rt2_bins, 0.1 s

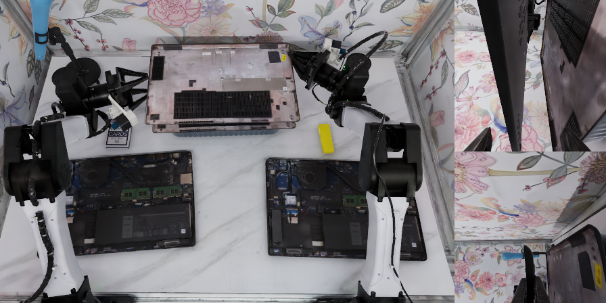R 635 -175 141, 64 77 -1, -2 0 -100, 6. L 539 212 132, 29 -96 -1, -3 0 -100, 63. Camera 1 -5 862, 43 0 -90, 1 -100 0

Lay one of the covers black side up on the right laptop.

0 128 129 128 128 128 128 255 128 127 128 128 128 128 86
